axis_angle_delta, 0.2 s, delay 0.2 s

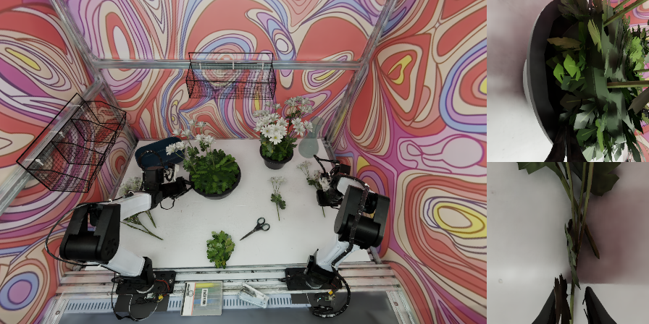R 296 -418 26, 19 0 -98, -2 -100 0, 23. L 364 175 90, 55 -64 -54, -5 -67 74, 4. Camera -145 -34 857, 64 -2 -77, -2 -100 1

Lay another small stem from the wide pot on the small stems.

right position: -0.9 1.2 5.6; rotation: -0.09 -0.87 0.49 1.8; gripper: 2.3
left position: -1.1 0.4 -1.9; rotation: 0.22 0.96 0.20 5.2; gripper: 0.3
